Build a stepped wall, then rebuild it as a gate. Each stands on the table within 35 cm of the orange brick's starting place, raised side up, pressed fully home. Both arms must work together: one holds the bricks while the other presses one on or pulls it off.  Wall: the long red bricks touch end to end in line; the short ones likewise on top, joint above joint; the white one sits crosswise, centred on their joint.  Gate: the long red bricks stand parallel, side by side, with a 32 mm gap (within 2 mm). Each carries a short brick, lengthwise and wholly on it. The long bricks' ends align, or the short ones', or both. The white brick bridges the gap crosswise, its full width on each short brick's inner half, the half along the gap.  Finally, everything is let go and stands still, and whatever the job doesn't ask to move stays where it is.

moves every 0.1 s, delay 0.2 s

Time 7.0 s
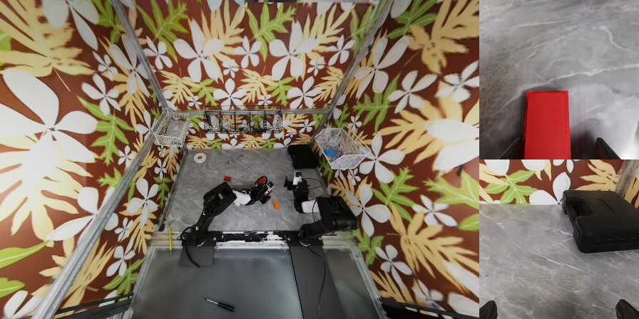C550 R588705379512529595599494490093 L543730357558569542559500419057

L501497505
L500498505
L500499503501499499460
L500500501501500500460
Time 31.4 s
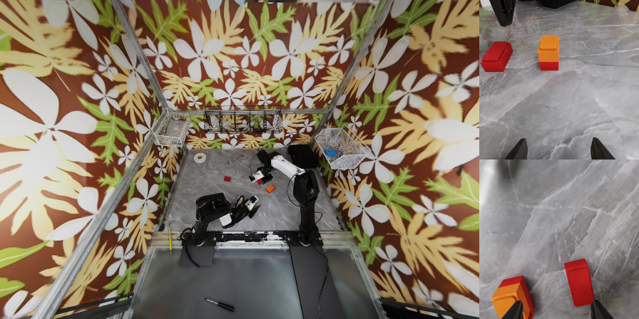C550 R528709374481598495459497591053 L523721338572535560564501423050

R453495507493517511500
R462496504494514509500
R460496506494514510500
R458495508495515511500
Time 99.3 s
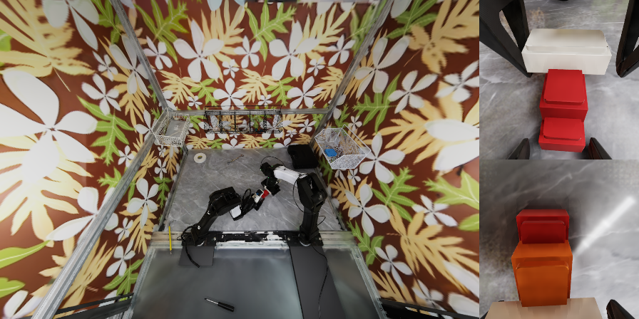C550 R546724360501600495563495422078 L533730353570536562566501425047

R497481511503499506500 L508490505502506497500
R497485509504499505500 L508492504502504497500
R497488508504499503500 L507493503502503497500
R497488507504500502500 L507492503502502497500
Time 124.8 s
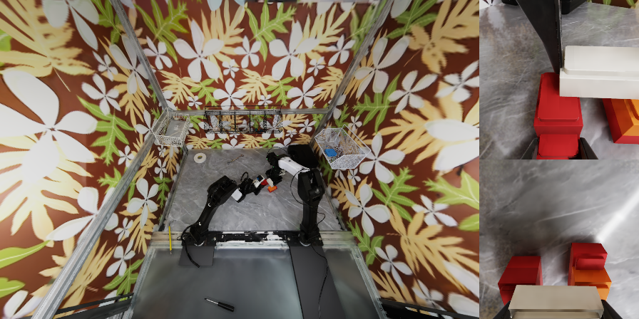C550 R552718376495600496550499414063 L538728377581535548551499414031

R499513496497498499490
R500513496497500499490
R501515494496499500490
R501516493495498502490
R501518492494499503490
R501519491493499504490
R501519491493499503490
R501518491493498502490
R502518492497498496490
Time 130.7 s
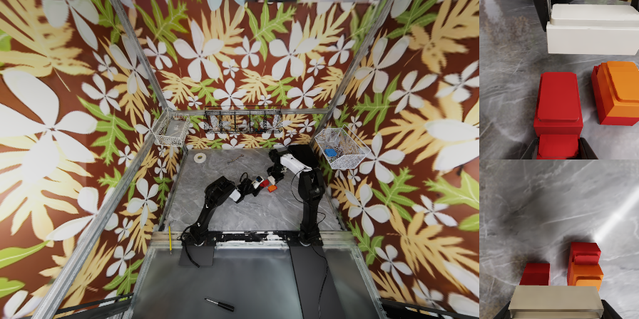C550 R554713378494600495552499415063 L536727373580539546551498414031

L506491506504501496490
L505491505504501496490
L504491504503501497490
L503491503503501497490
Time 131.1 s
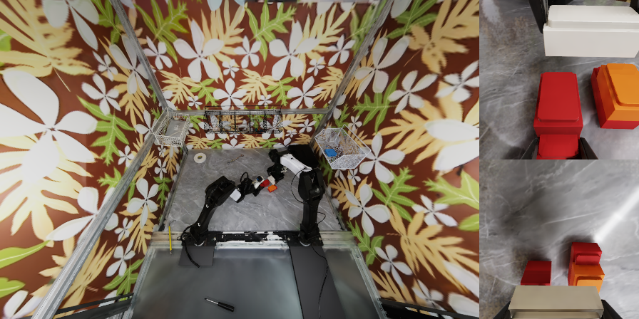C550 R554713378494600496552499415063 L537728374580538545550498413031

L503491502503500497490
L502491503503500497490
L502491503502500498490
L502491503502500498490
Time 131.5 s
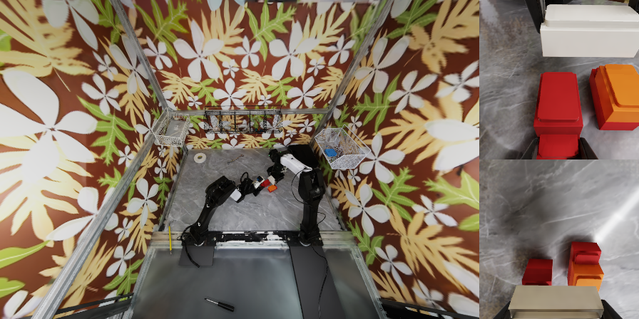C550 R554713378494600496552499415063 L537728374581538545549498413031

L502491503
L501492503
L501493502
L500494502
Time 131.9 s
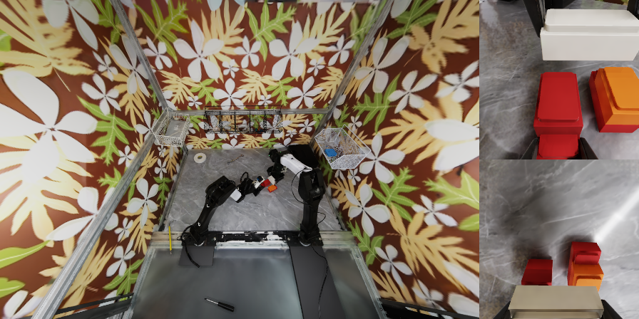C550 R554713378494600496552499415063 L538727374581537545549499413031

L500495501
L500496501
L500496501
L500496501
L500496501
L500496501
L500496501
L500496501
L500496501
L501497500
L501497500
hold
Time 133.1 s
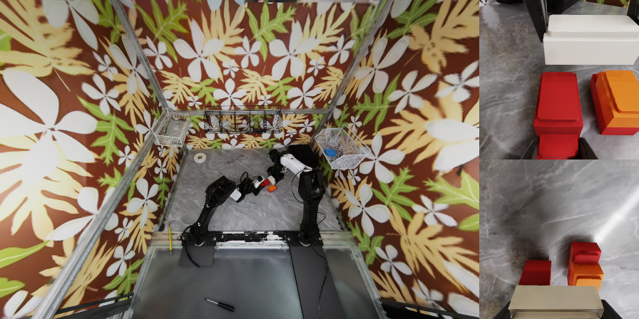C550 R554713378494600496552499415063 L538726374581536546549499413031

hold
hold
hold
hold
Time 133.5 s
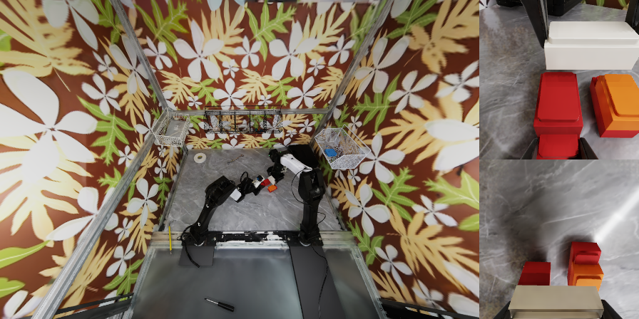C550 R554713378494600496552499415063 L538725375582535546549499413031

L501502502
L501503505
R499503499 L501506506
R498506498 L500511505
R497508498 L498516503
R497507498 L499515502
R497507498 L499516503
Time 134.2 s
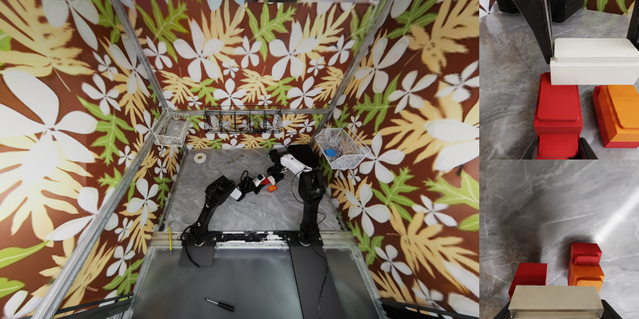C550 R554714377494600496552500415063 L539724376582534546549500413031

R496508497500501500490 L500518503
R496509496 L500517503
R496508496 L499515502
R495504498 L499512502
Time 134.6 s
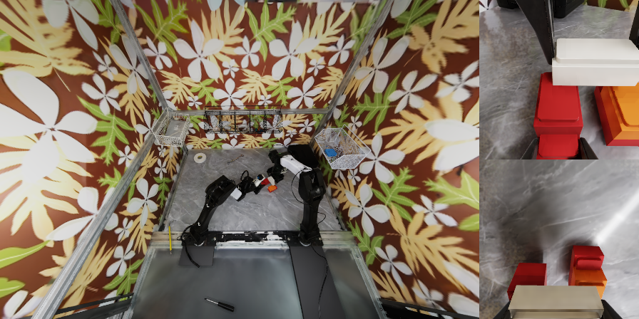C550 R554716377494600496551500414063 L539726377581536546549499413031

R495502498 L499510502
R496502498 L500510501
R496502497 L500510501
R496502497 L500509501
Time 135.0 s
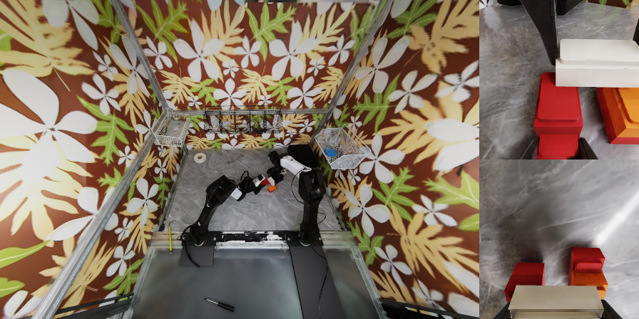C550 R554716377494600497551500414063 L538726377581536546549499413031

R496501498 L499508500
R498500500 L498507499
L498506498
L499506498
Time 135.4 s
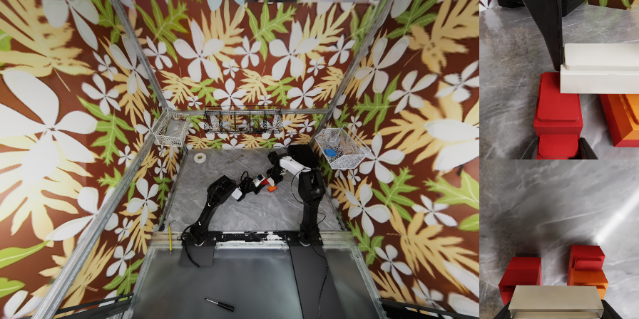C550 R553717376494600496551500414063 L539727378582534546549500413031

L499506498
L499505498
L499504498
L499503498
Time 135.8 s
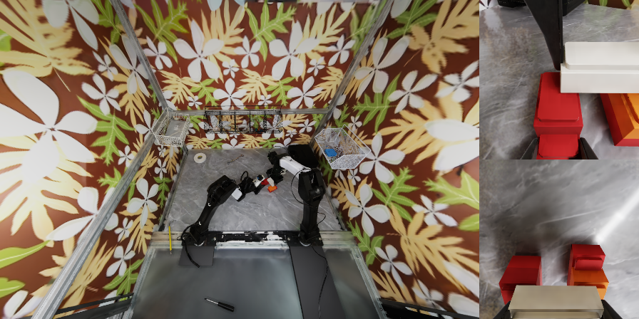C550 R553717376494600496551500414063 L539728377582534546549500413031

L499503498
L499503498
L499503498
L499503498
L499502499
L499502498
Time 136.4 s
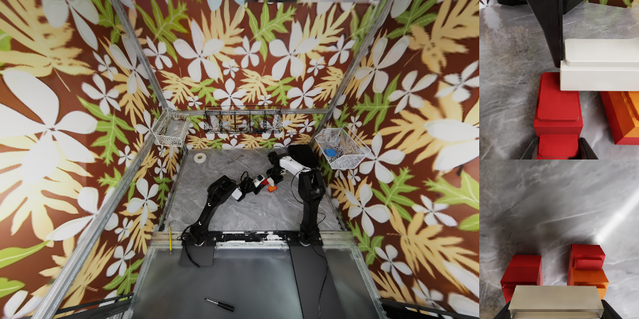C550 R553717376494600496551500414063 L539728377582535546549499413031

L499502499
L499502499
L499502499
L499502499
L499502499
L499502499
R498501499 L499502499
R497503498 L499502499
R497505497 L499502499
R497505496 L499502499
R497506495 L499502499
R498506493 L499502499
R498508491 L499502499
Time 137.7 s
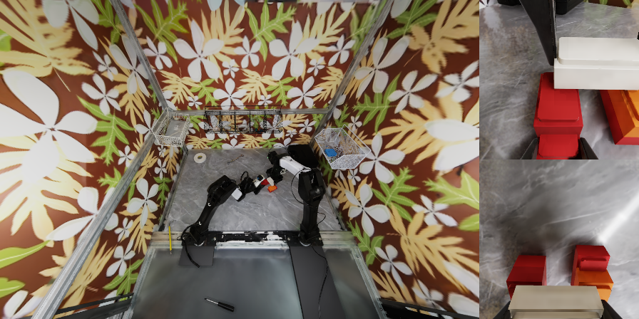C550 R552717377493600498551501414063 L539728377582535546549499413031

R499510490497500499490 L499502499
R499509491497498499490 L499502499
R498507492497497499490 L499502499
R497506493497500499490 L499502500
